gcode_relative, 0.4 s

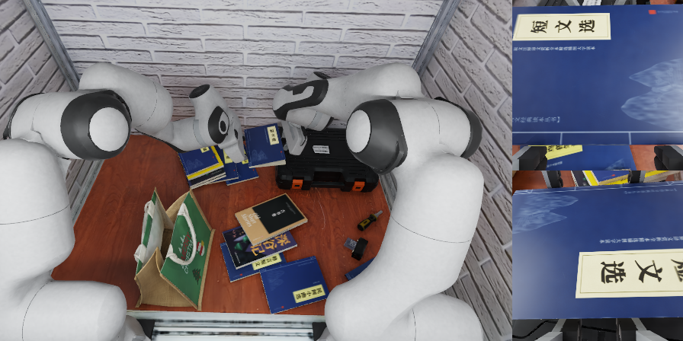R 626 -157 143, -7 32 -94, 99 13 -3, 25. L 604 -6 138, 8 -44 -90, -99 -13 -2, 78. Camera -115 -40 891, 63 -1 -78, 1 -100 3

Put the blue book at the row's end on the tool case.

T1 G91 G1 X-3.0 Y-43.2 Z-1.2 A0.6 B-0.2 C-3.1 S26.0
T2 G91 G1 X2.3 Y-42.2 Z0.5 A1.0 B0.4 C-3.1 S78.0
